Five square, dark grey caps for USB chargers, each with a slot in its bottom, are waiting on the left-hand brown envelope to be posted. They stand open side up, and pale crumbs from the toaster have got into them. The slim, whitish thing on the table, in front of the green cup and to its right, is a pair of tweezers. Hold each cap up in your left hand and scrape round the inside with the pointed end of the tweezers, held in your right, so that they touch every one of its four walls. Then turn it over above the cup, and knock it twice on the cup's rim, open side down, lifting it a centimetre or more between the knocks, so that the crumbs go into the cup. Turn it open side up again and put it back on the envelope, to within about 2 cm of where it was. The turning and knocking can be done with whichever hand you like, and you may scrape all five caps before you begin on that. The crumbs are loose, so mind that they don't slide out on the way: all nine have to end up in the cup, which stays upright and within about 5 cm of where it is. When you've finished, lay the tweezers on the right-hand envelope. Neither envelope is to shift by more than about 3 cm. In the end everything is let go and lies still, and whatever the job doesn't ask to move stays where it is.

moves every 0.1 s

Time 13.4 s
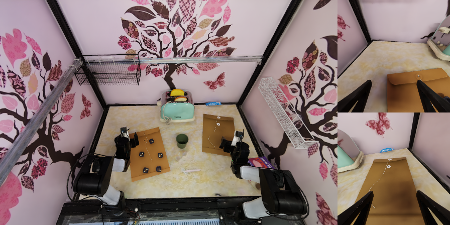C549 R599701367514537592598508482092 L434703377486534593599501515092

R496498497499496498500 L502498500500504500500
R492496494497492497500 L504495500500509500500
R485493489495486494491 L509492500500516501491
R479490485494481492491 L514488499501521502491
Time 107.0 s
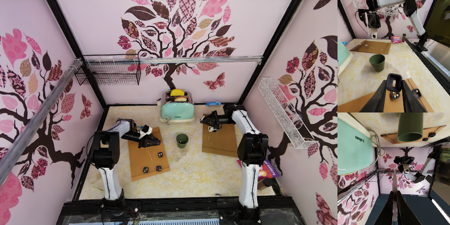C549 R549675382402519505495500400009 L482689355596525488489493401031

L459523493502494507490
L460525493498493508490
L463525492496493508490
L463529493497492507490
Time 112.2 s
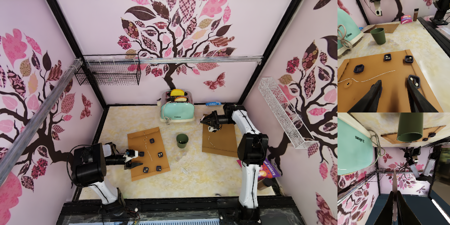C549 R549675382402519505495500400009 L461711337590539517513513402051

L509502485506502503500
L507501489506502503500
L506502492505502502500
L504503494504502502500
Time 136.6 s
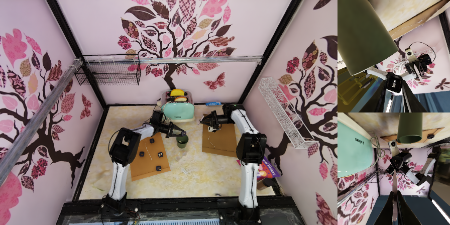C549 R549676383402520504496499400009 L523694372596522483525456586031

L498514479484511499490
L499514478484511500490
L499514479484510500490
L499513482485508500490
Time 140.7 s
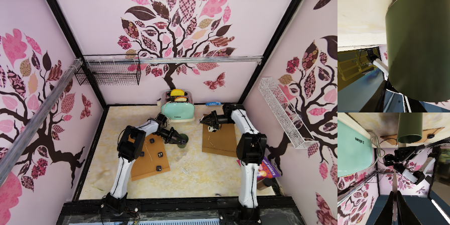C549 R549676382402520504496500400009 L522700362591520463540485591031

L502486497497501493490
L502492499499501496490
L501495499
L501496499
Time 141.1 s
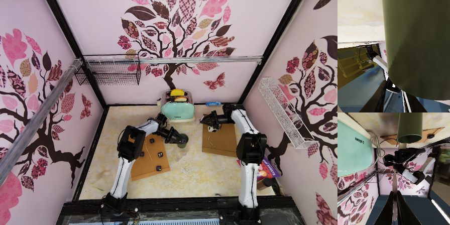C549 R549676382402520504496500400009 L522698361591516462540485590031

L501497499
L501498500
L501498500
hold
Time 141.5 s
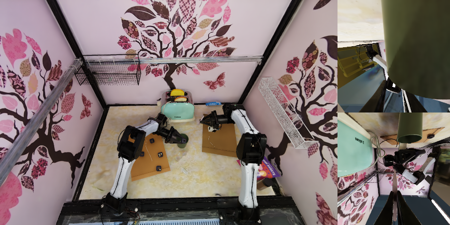C549 R549676382402520504496500400009 L522697361591515462540485590031

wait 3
L500506501501499503490
L499511502502498506490
L497521505505497512490
L495529506507496517490
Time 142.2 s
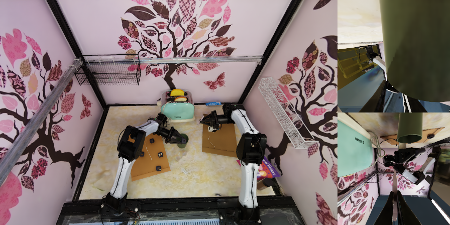C549 R549676382402520504496500400009 L523699362591518463540484590031

L494531507508496519490
L492532508508496520490
L493524505506497515490
L494517504504497511490
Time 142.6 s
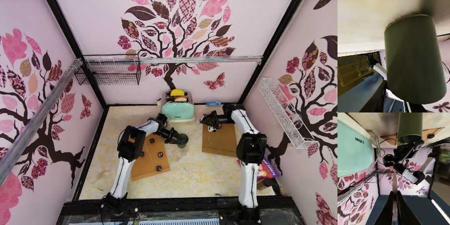C549 R549676382402520504496500400009 L522704363589529466540484590031

L498502499500499502490
L501490496496501495490
L502483494495501490490
L502476493493502486490
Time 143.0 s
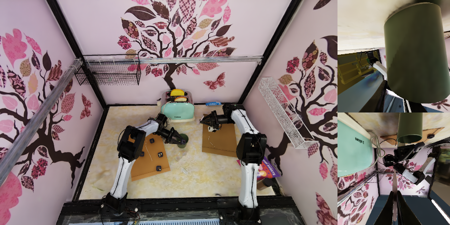C549 R549676382402520504496500400009 L522702363590524464540484590031

L501481494495502489490
L500487496496501493490
L500493497498500497490
L500496499
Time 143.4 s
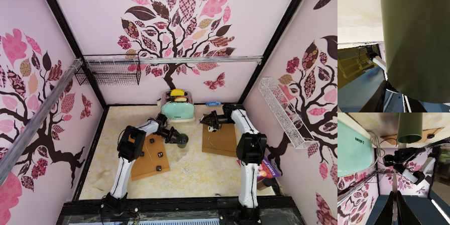C549 R549676382402520504496500400009 L523699362591516463540485590031

L499498499
L499497498
L499498498
L499497499
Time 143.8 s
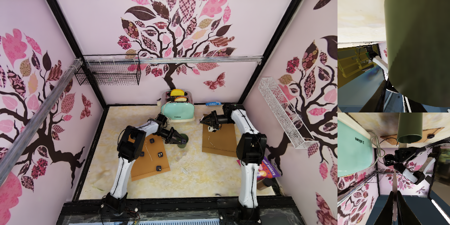C549 R549676382402520504496500400009 L523699361591516463540486591031

L500496500
L500496501
hold
hold
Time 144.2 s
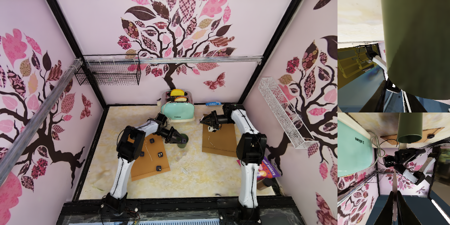C549 R549676382402520504496500400009 L523698361591516463539485591031

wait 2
L493496490507502497490
L486491480514503494490
L478486470520503492490
L475482466523504490490
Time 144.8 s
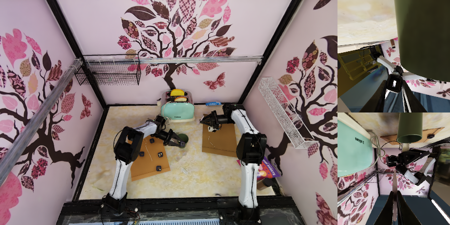C549 R549676382402520504496500400009 L520696356591516462541476588031

L481485476519503492490
L488492490534505485490
L492501497549508479490
L495504499563510474490
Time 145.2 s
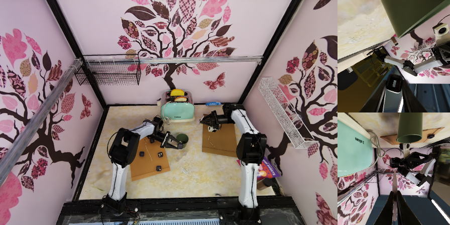C549 R549676382402520504496500400009 L516691350591516461541445573031

L496504501571511471490
L497504502575511469490
L497503503578512467490
L497501503580512467490
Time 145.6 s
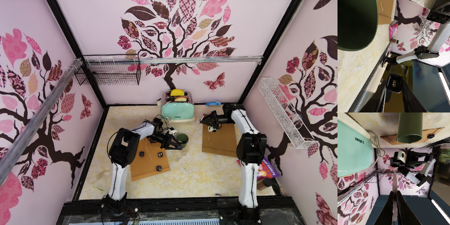C549 R549676382402520504496500400009 L516692349591515461520402508031

L498500504581513466490
L498500504582513466490
L498500504582513466490
L498500505583513465490
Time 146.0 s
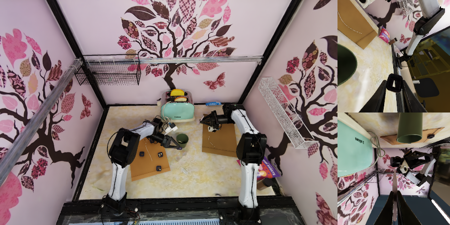C549 R549676382402520504496500400009 L516692348591515460486422438031

L498500505582513466490
L485494501564507477490
L473488496545500487490
L467486494529496495490
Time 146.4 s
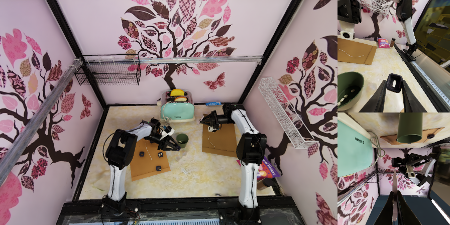C549 R549676382402520504496500400009 L513691347591516462469468411031

L463489494522494500490
L463499493518493504490
L460509488513492506490
L458515487512492507490
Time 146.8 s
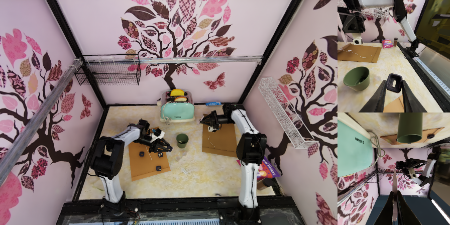C549 R549676382402520504496500400009 L499685343595521475478487403031

L458517488513492507490
L459520487512493507490
L459524486511493508490
L460526486511494508490
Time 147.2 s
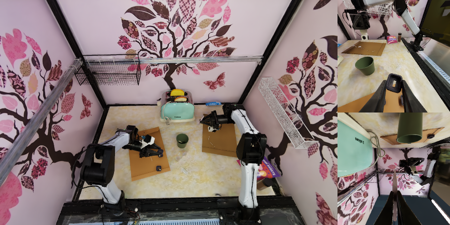C549 R549676382402520504496500400009 L486689339596526488488497401031

L461527485510494508490
L462530484510494508490
L464532484510494508490
L465533484509494508490
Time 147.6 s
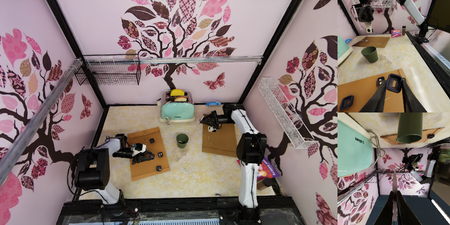C549 R549676382402520504496500400009 L474696335595531500499505400031

L468536486509492508490
L470539488510491508490
L475538490509491508490
L482532497513494509490
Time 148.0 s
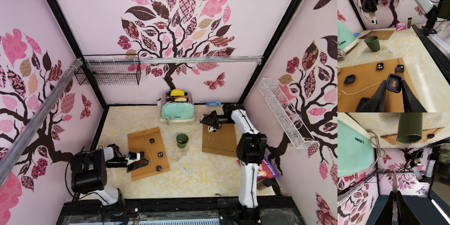C549 R549676382402520504496500400009 L466706330593535514511511401031

L489527501517497509490
L494524500510500507490
L495525499500500503490
L496525497492500501490
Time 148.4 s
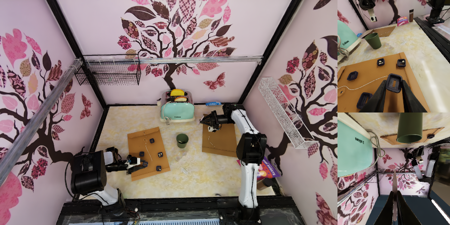C549 R549676382402520504496500400009 L465712330591536518512520403031

L498526493488500500490
L498520493490500500490
L498517493491500500490
L499516492491500500490
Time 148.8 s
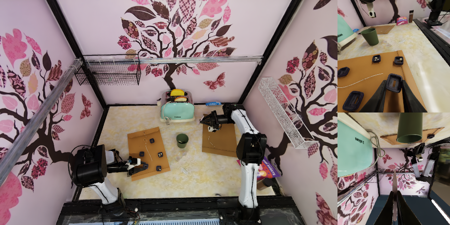C549 R549676382402520504496500400009 L465716329592536515512512401031

L499516492491501500490
L499516491491501500490
L499516491490501500490
L499514491491500500490
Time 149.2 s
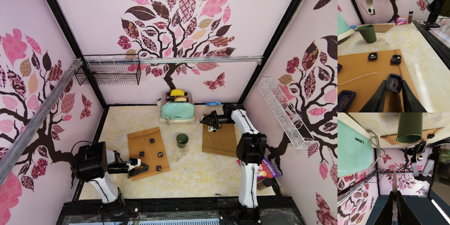C549 R549676382402520504496500400009 L466719327593535513512505401031

L499512493493500501490
L498509495495501501490
L498509494495501501490
L499509494495501501490
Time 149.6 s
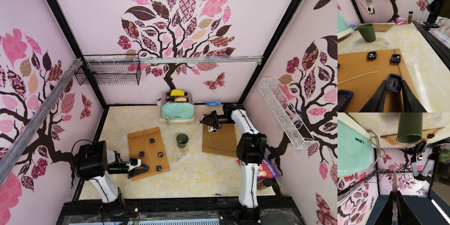C549 R549676382402520504496500400009 L466720327593535513512504401031

L498508495495500501490
L498507495495500501490
L498506495496500501490
L499504496497501501490
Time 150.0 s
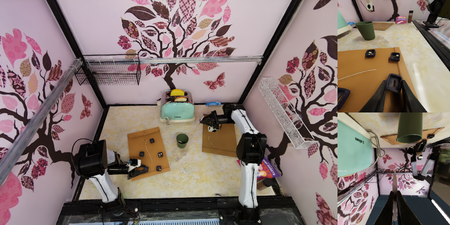C549 R549676382402520504496500400009 L465721326593535512512501401031

L500502497
hold
hold
hold
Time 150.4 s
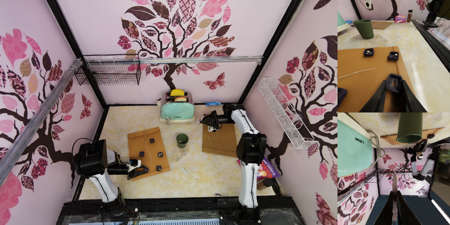C549 R549676382402520504496500400009 L465721325593536511511500401031

hold
hold
L500500501500500500521
L500500501500500500521
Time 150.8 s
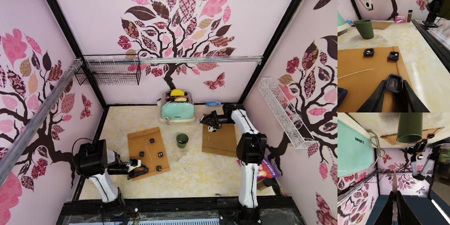C549 R549676382402520504496500400009 L465721326593536511511500401043

L500500500500500500515
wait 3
L500495503503500501500
L499490506507500502500
L497481511514500504500
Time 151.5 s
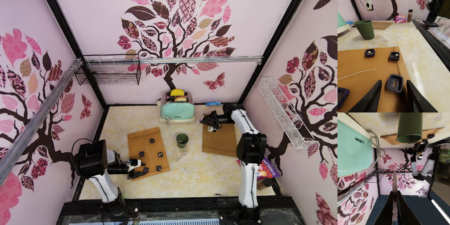C549 R549676382402520504496500400009 L465720326592537512511503401051

L496473515520500506500
L506472512515500505500
L516476506507500502500
L528485502500500500500
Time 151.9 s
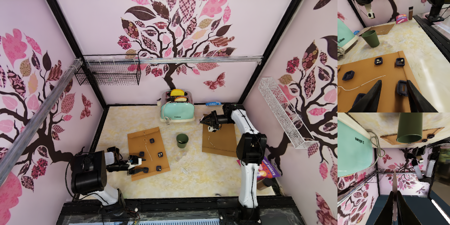C549 R549676382402520504496500400009 L467712329591539516509518402051

L533491504497499499500
L533495508497497499500
L528496514499495499500
L521496517501494499500
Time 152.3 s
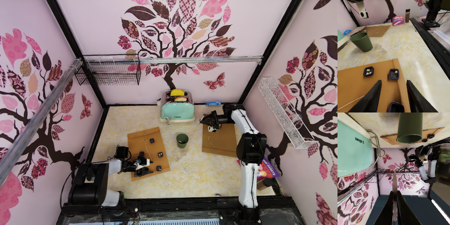C549 R549676382402520504496500400009 L477712326591540511507512401051

L517496519503495499500
L515496518505496499500
L513497515505497499500
L511499512504497499500
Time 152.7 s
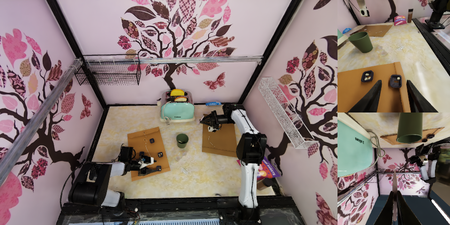C549 R549676382402520504496500400009 L482714328591540512509509401051

L508498511505497499500
L507498510505498499500
L507499509505498499500
L508501508505499499500
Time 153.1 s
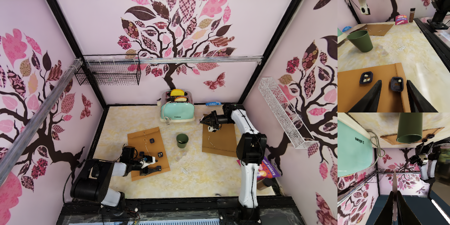C549 R549676382402520504496500400009 L484715329591541513511507401051

L507500507505499499500
L505497507506499499500
L503494508507499499500
L502494507507500499500
